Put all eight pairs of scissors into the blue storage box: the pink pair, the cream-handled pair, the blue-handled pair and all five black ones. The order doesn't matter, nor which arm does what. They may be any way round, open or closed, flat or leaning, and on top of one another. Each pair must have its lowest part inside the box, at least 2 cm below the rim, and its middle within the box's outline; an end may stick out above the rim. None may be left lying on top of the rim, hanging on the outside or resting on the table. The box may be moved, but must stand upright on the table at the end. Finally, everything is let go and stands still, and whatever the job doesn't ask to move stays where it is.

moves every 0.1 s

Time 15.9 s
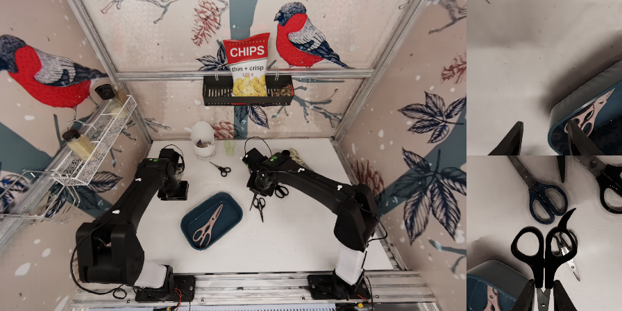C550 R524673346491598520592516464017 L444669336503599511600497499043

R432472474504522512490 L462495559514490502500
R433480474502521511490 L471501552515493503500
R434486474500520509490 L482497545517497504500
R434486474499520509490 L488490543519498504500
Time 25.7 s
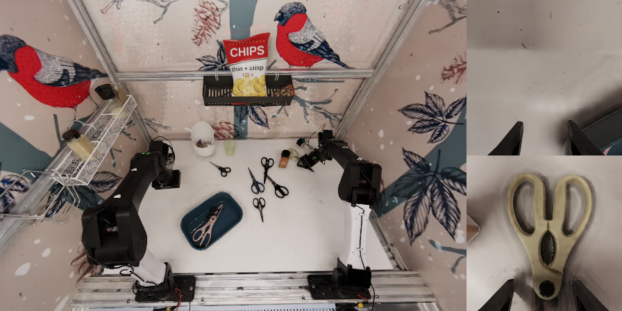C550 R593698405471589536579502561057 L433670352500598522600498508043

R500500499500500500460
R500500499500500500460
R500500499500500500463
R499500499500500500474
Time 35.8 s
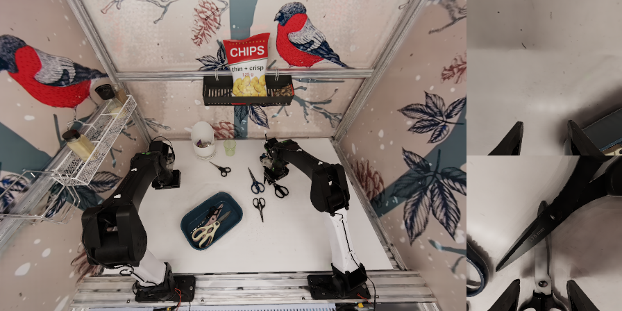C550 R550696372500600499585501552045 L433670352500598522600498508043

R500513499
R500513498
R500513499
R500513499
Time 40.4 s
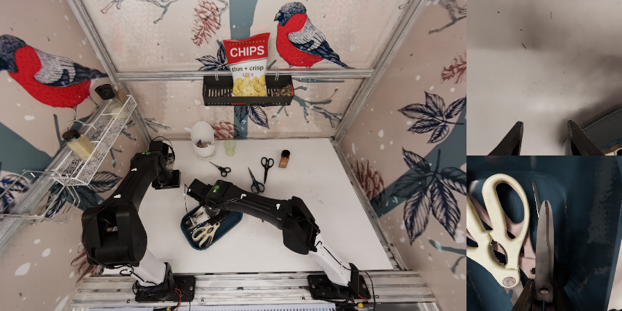C550 R474689325479597510445480581016 L433670352500598522600498508043

R499514505
R498499505
R498490505
R499492504
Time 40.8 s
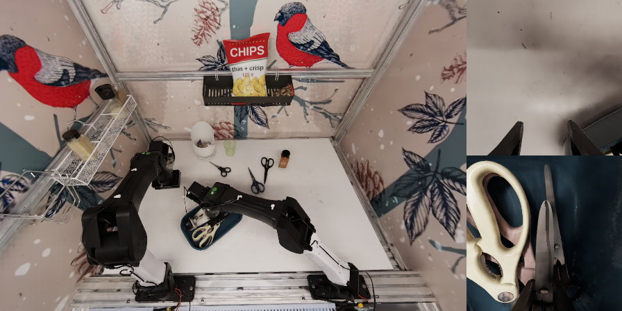C550 R474692325481598509445481581016 L433670352500598522600498508043

R500492504
R500493504
R500493503
R499493502
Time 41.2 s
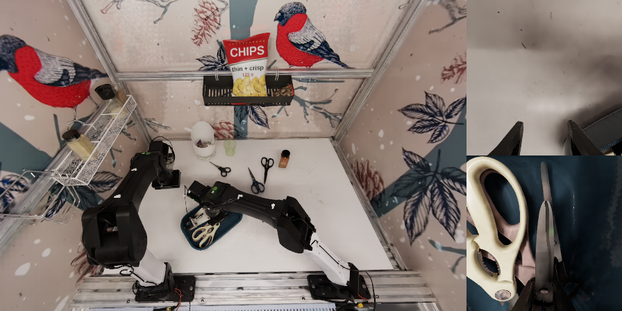C550 R474692326481598510445481581016 L433670352500598522600498508043

R499494501
R499494500
R499495500
R499495500
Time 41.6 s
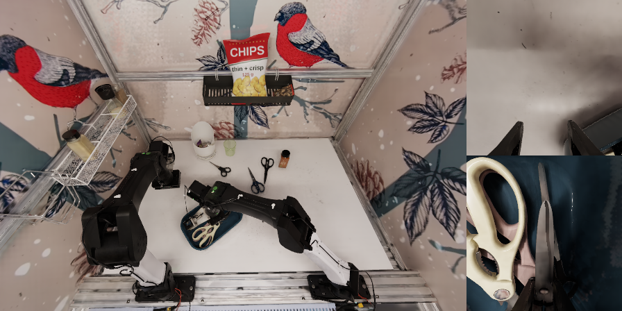C550 R474692326480598510445481581016 L433670352500598522600498508043

R500495500
R500495500
R500496500
R500496500
R500496500
R500496500
R500496500
R500497500
hold
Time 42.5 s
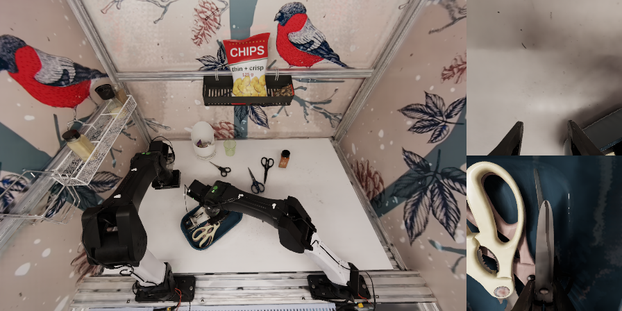C550 R474690327480597510445480581016 L433670352500598522600498508043

hold
hold
hold
R501500500500500500520
R501500500500500500520
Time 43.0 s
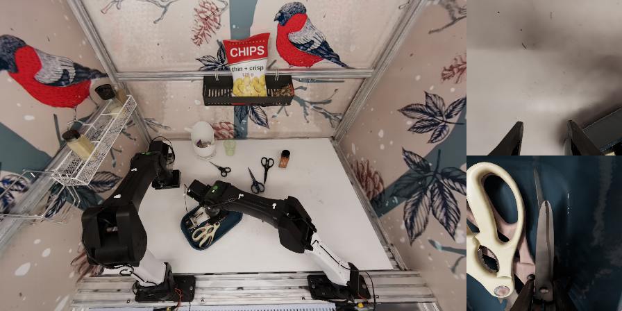C550 R474690327480597510445480581018 L433670352500598522600498508043

R503481502500502502516
R505465504501505504500
R517451516499517505500
R526443528496530506500
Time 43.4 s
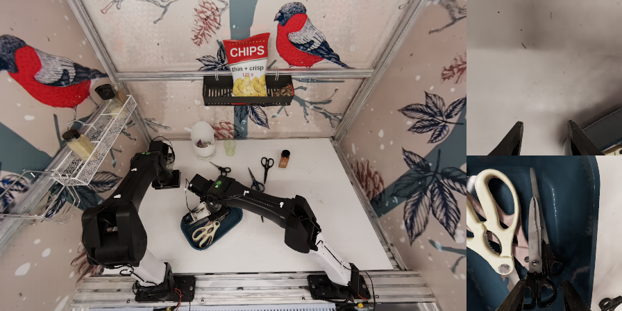C550 R476680329476596513452477584035 L433670352500598522600498508043

R536455538494539505512
R544474541491543502512
R546496537489544500507
R543506533488544500500
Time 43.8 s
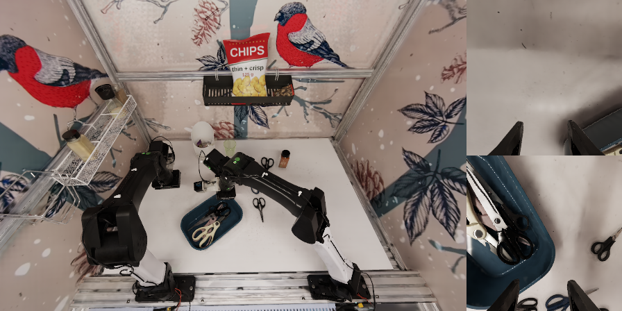C550 R489668345477596518492480598046 L433670352500598522600498508043

R539510532489544502500
R537510533490545503500
R535512533492545504500
R536515533492545504500
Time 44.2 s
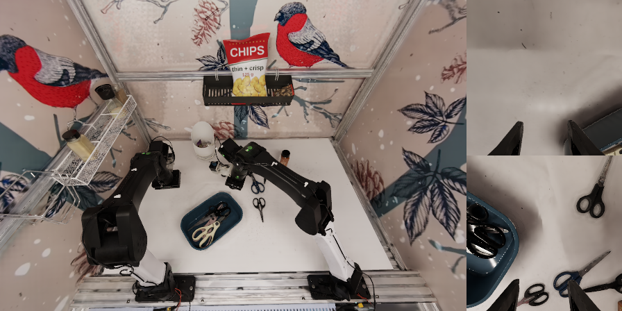C550 R501669356482596519535488593046 L433670352500598522600498508043

R535519534493545505500
R536522536493546505500
R537529539494546505500
R536534541495546505500
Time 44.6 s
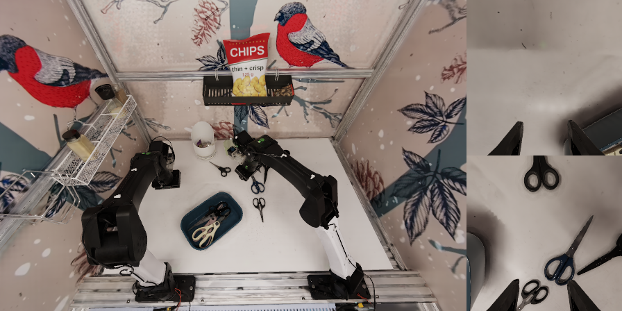C550 R514670368485596522573495568046 L433670352500598522600498508043

R533549539494543504500
R529562536493540503500
R519571524491529500500
R511572515490519497500
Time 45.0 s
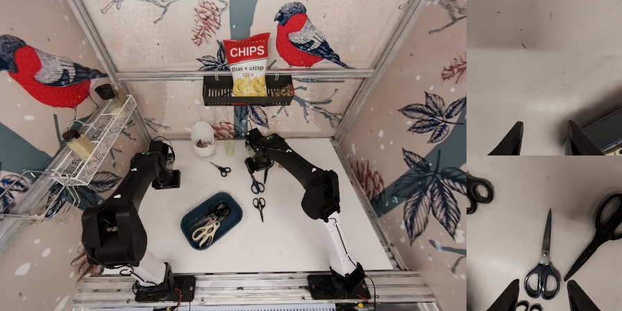C550 R524678378489596524592501539046 L433670352500598522600498508043

R502556505492510497500
R497539501495505497500
R496524502498503499500
R496520503
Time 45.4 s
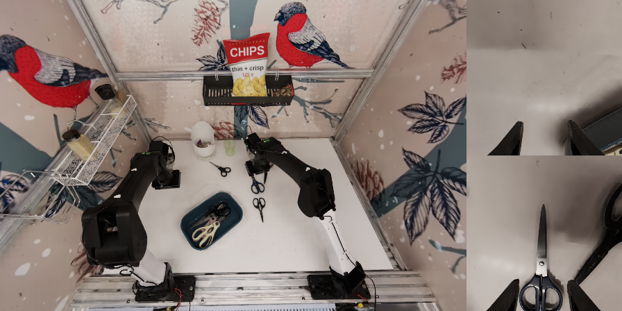C550 R525687379492598520595501532046 L433670352500598522600498508043

R497520502
R497521501498501498500
R498520500498501498500
R499517499498501498500
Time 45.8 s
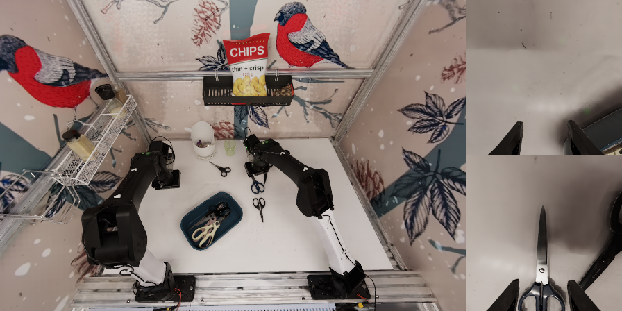C550 R525690380493598519595501531046 L433670352500598522600498508043

R499508499
hold
hold
hold
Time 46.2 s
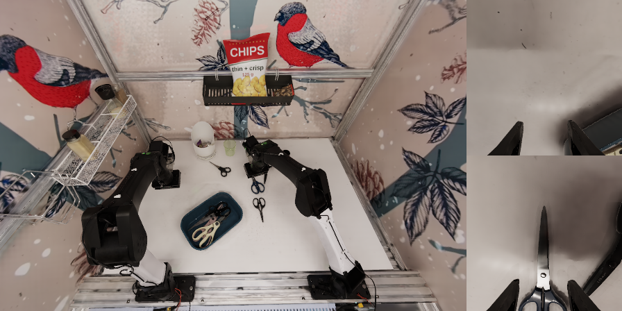C550 R524692380494598519595500530046 L433670352500598522600498508043

hold
R500503499
R500506499
R501508498
R501511498
R501510498
